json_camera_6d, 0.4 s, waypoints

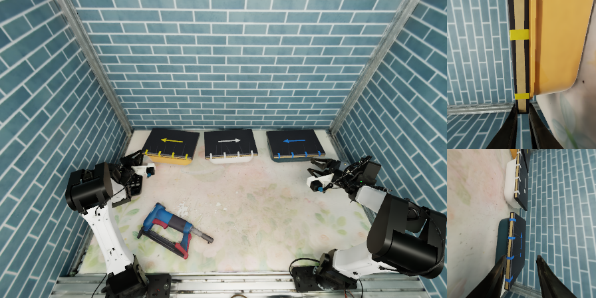R 355 66 790, -62 -37 69, -7 -85 -52, 48. L -388 22 922, 29 -71 65, -2 67 74, 18. Camera 800, 1 -64 -77
{"right": {"position": [0.355, 0.066, 0.790], "rotation": [-0.781, 0.372, -0.502, -0.068, -0.849, -0.524], "gripper": 0.048}, "left": {"position": [-0.388, 0.022, 0.922], "rotation": [0.957, 0.228, -0.179, -0.021, 0.670, 0.743], "gripper": 0.018}}

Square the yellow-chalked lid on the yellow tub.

{"right": {"position": [0.354, 0.066, 0.790], "rotation": [-0.780, 0.373, -0.502, -0.069, -0.849, -0.524], "gripper": 0.048}, "left": {"position": [-0.389, 0.024, 0.920], "rotation": [0.952, 0.246, -0.184, -0.030, 0.670, 0.742], "gripper": 0.000}}
